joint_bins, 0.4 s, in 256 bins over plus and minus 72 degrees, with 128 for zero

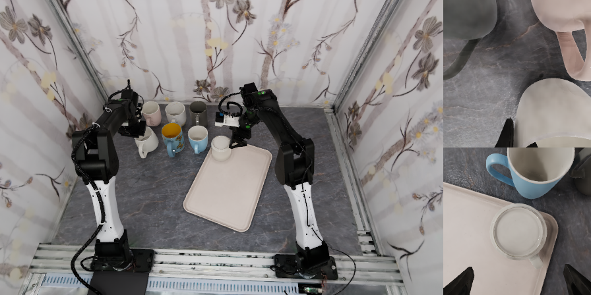R joints 20 140 136 -76 -28 -66, 453 -53 130, -1 49 -87, 100 -1 -2, 92. L joints 4 129 107 -54 -7 5, 491 364 68, 22 15 -96, 0 -99 -16, 9. Camera -142 -36 921, 56 2 -83, 4 -100 0

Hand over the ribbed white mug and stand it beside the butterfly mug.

128 128 129 128 128 128 255 128 128 128 128 128 128 0
